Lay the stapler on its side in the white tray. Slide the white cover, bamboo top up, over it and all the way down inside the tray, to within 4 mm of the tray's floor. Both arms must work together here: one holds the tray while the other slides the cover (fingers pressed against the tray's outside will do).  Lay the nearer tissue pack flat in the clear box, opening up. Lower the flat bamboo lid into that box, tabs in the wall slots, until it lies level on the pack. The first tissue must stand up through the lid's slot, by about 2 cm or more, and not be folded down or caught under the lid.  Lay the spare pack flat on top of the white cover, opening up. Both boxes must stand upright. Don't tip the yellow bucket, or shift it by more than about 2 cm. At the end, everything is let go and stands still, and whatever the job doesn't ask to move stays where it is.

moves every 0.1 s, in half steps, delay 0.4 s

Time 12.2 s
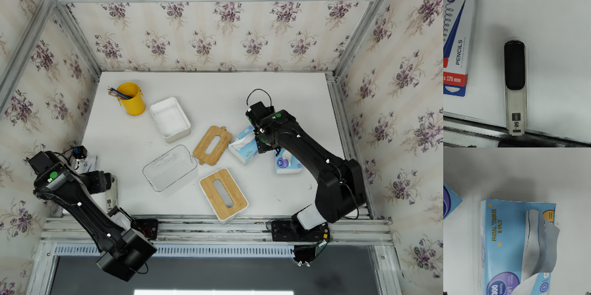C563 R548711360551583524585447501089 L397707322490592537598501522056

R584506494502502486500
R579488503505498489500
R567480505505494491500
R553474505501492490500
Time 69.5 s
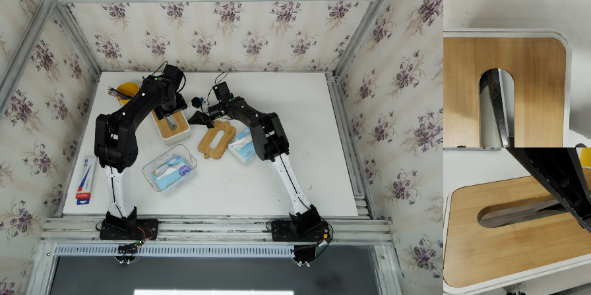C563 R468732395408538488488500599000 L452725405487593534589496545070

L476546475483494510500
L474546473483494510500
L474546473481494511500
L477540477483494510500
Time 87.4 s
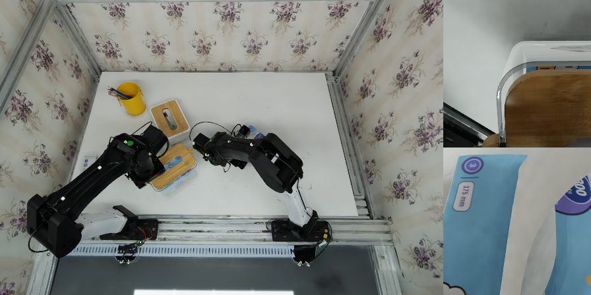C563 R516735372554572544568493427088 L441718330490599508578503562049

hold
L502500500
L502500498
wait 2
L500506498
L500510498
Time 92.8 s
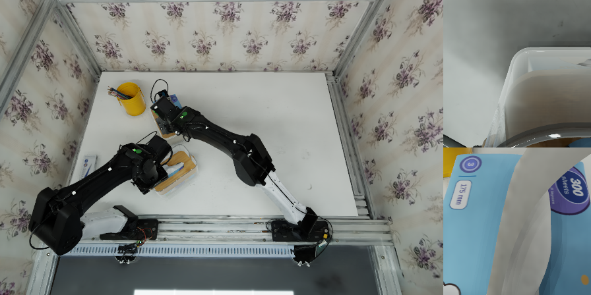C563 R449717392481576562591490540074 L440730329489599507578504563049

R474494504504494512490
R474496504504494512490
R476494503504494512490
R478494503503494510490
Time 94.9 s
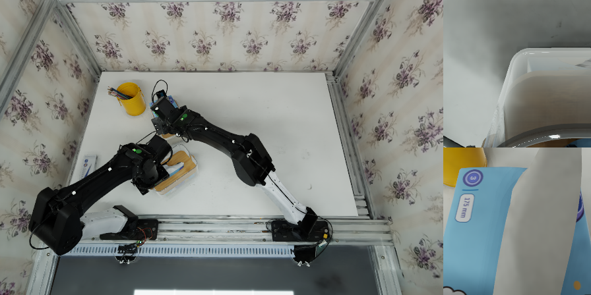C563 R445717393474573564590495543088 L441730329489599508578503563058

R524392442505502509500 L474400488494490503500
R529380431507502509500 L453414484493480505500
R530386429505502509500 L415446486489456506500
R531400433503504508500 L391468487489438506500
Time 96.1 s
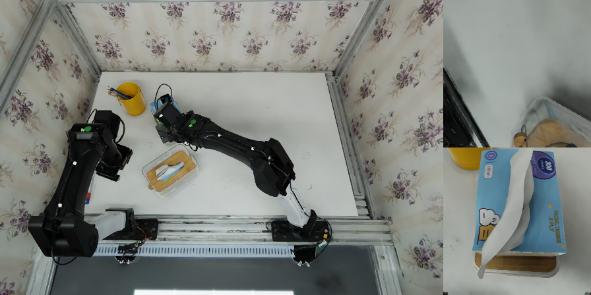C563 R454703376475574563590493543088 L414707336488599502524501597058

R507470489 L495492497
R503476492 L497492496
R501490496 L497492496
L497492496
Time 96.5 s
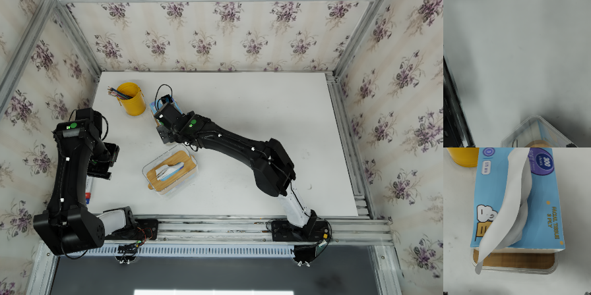C563 R455702375476574563590493543088 L409706337488599499513502599058

R500508500 L497494494
R500508500 L499496494
R500506500 L499498496
R500506500
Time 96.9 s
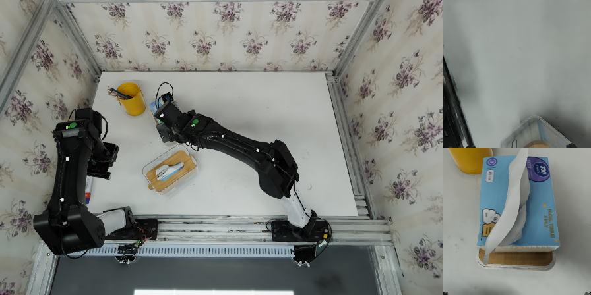C563 R455698374475573564591495542088 L409706337488599500512502599058

R498504502
R498504502
R498504500
hold
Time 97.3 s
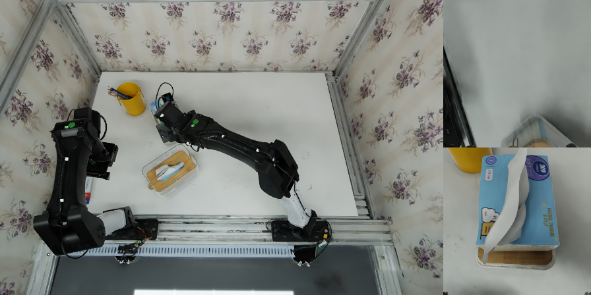C563 R455699374475573564591495542088 L409705337488599499512503599058

hold
R527498494500504498500
R557494488500510498500
R587490518500520500500
R601468558505528505500
R610462591507532509500
R620474606507536507500
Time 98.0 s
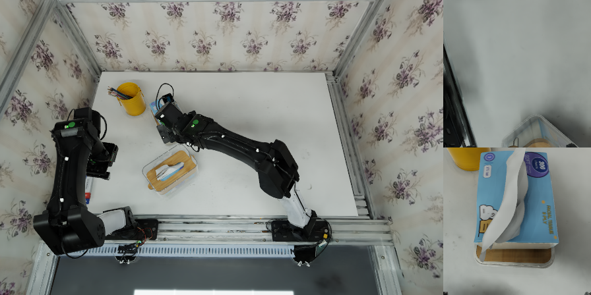C563 R458702373478575562591492541088 L409705337488599499512503599058

R615484601505534505500
R606482594505532505500
R593482584505528505500
R584482577505524503500
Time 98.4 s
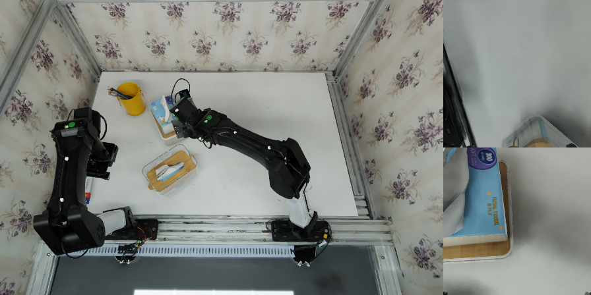C563 R474700383487575565596493528088 L409705337488599499512503599058

R559482562505518503500
R541488549505514503500
R520500529502508500500
R511510519
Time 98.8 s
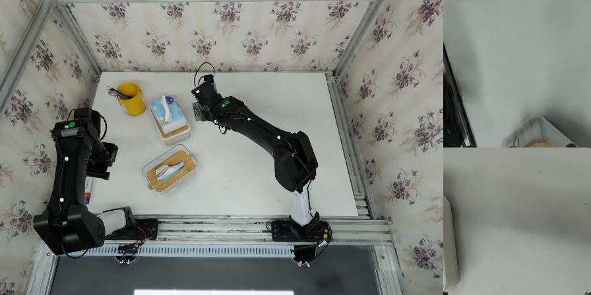C563 R490699397497574567599493512088 L409705337488599499512503599058

R504508514
R504506512
R502504512
R502504512
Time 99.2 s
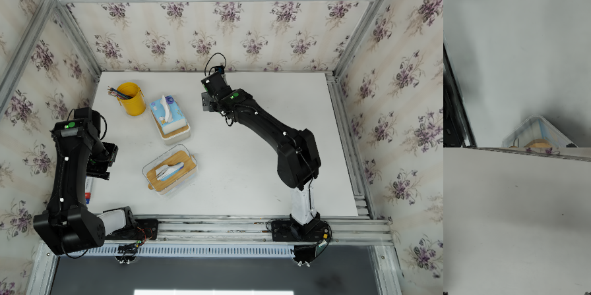C563 R495697402500573568600494507088 L409705337488599499512503599058

R502504512
R503502508
R505500505
R503496504
R500496502
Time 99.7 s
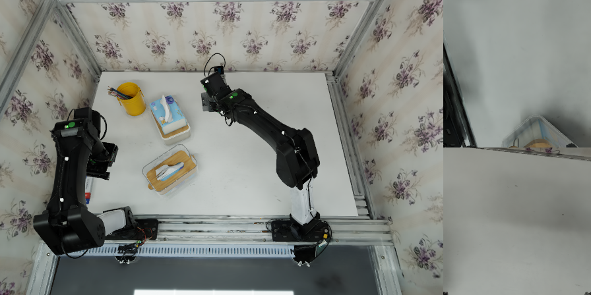C563 R495698403500573568600494506088 L409705337488599499512503599058

R500498502
hold
hold
hold
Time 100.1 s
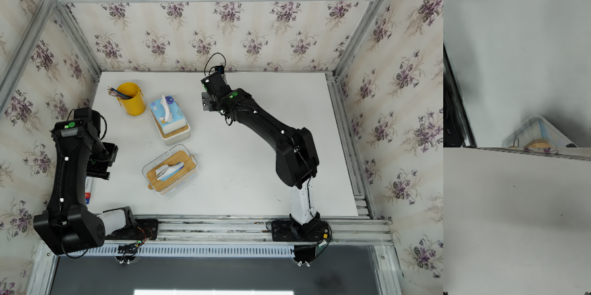C563 R495697403501573568600494506088 L409705337488599499512503599058

hold
hold
hold
hold
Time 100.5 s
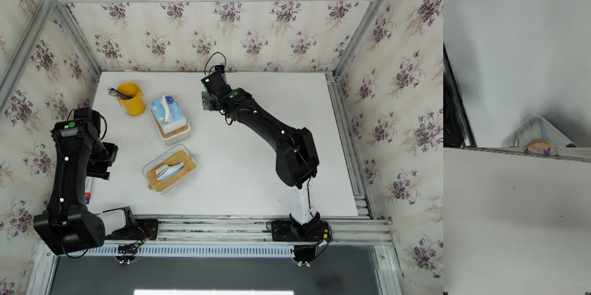C563 R495697404501573569600494506088 L409705337488599499512503599058

hold
hold
hold
hold
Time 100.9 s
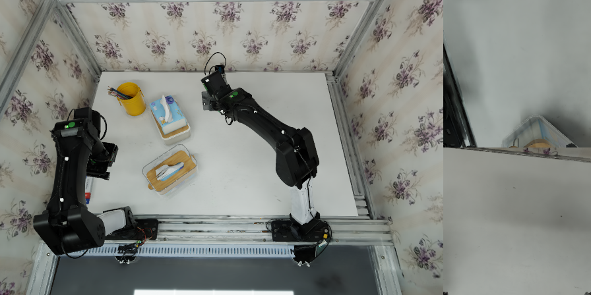C563 R495697404501573569600494506088 L409705337488599499512503599058

hold
hold
hold
hold
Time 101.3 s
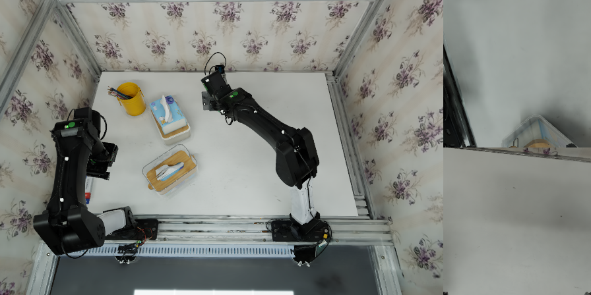C563 R495697404501573569600494506088 L409705337488599499512503599058

done
